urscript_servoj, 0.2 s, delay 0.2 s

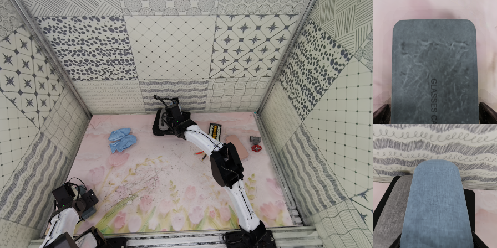R joints 33 135 119 -19 24 15, 580 -10 164, 84 6 -54, 8 -100 1, 61. L joints 35 58 15 -17 -1 -2, 179 434 19, 38 29 -88, 60 -80 0, 90. Camera -79 -31 898, 63 -3 -77, -4 -100 1
servoj([0.5749, 2.3570, 2.0719, -0.3244, 0.4184, 0.2672]) # right
rq_move(85) # right
servoj([0.6089, 1.0086, 0.2655, -0.2979, -0.0120, -0.0318]) # left
rq_move(4) # left

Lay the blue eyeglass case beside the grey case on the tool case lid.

servoj([0.5642, 2.5158, 2.2123, -0.3234, 0.5563, 0.3547]) # right
rq_move(200) # right
rq_move(3) # left
